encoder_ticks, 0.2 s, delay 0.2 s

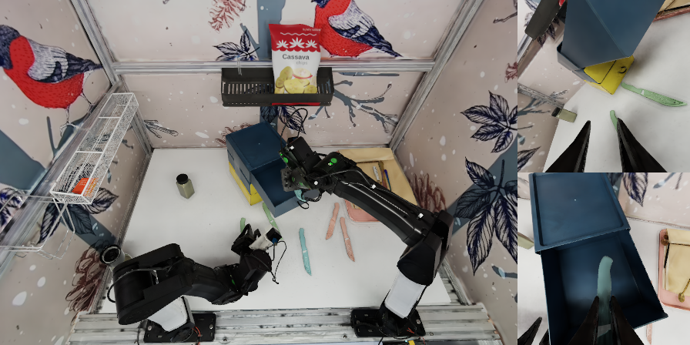R joints 45 102 104 -57 22 26, 365 -36 254, 62 10 -78, 18 -98 2, 17. L joints -65 85 18 43 -58 23, 255 93 118, 97 -8 -23, -22 -70 -68, 33. Camera -133 85 883, 64 -2 -77, -2 -100 1
2561,3210,3226,1396,2296,2345,17,1314,3021,2257,2535,1392,2311,33

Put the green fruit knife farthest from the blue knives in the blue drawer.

2561,3205,3224,1400,2294,2344,0,1391,3018,2318,2271,1455,1948,34
